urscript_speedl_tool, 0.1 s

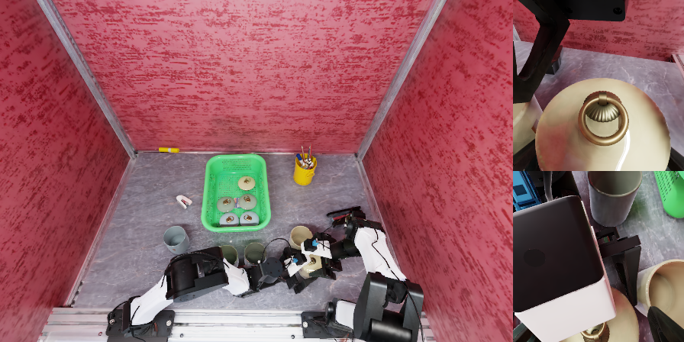R 195 816 271, -65 76 0, 1 1 100, 88. L 191 874 271, 92 24 32, 33 0 -94, 88. Camera 923, 1 78 62, 100 -1 0

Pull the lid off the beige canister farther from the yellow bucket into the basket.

speedl(in_tool([-0.004, -0.002, -0.004, 0.00, 0.00, 0.00]), a=5) # right
rq_move(0) # right
speedl(in_tool([-0.011, -0.006, 0.005, 0.00, 0.00, 0.00]), a=5) # left
rq_move(0) # left
